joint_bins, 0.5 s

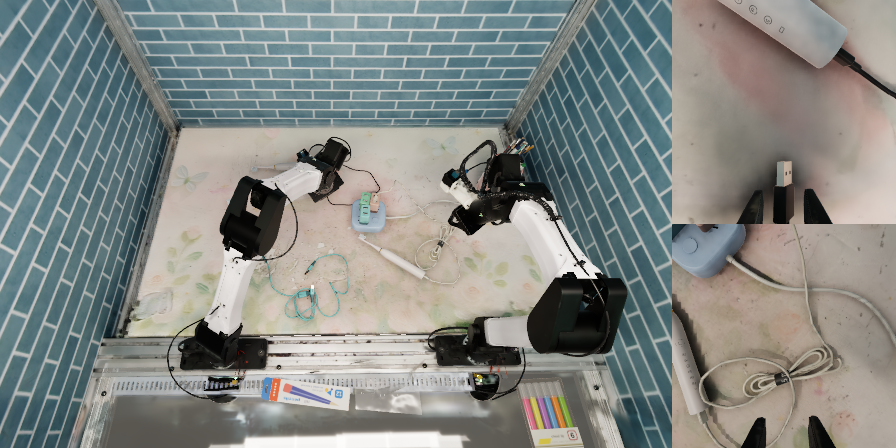R joints -1 78 60 -52 -15 -36, 296 -267 146, 33 25 -91, 61 -80 0, 25. L joints -30 133 100 -32 -14 -61, 482 66 18, 47 -1 -88, 49 -83 27, 25. Camera -157 50 930, 49 -2 -87, -2 -100 1

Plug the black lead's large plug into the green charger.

128 128 128 128 128 128 66 128 128 129 129 128 128 0
